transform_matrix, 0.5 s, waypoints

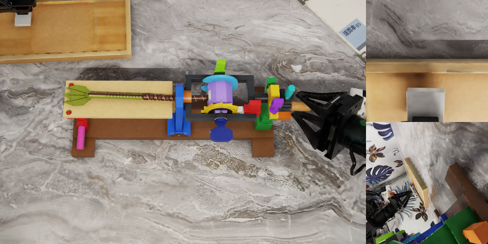R 324 -230 79, 61 71 -36, -51 0 -86, 39. L 532 292 59, 25 2 -97, 6 -100 0, 21. Camera -4 -6 834, 36 -2 -93, 1 -100 3
right matrix: 0.611 -0.508 0.607 0.324 -0.705 -0.002 0.709 -0.230 -0.359 -0.862 -0.359 0.079; gripper: 0.039
left matrix: 0.967 0.059 0.249 0.532 0.056 -0.998 0.017 0.292 0.250 -0.002 -0.968 0.059; gripper: 0.021

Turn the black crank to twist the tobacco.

right matrix: 0.619 -0.506 0.601 0.324 -0.696 0.001 0.718 -0.230 -0.364 -0.863 -0.352 0.079; gripper: 0.038
left matrix: 0.965 0.066 0.254 0.452 0.062 -0.998 0.020 0.251 0.255 -0.004 -0.967 0.119; gripper: 0.000
